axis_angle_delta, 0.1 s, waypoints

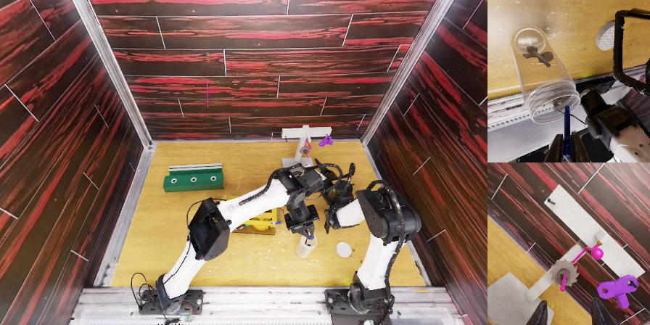R 452 -211 164, 95 29 6, 17 -70 69, 38. L 165 -149 156, -38 -44 -82, 17 -90 41, 5. Camera -124 62 885, 63 0 -77, 0 -100 -1

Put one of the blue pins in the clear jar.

right position: 0.1 0.0 0.0; rotation: -0.41 0.56 0.72 0.5; gripper: 3.8
left position: -0.3 -0.1 -0.9; rotation: 0.20 -0.33 -0.92 0.2; gripper: 0.0
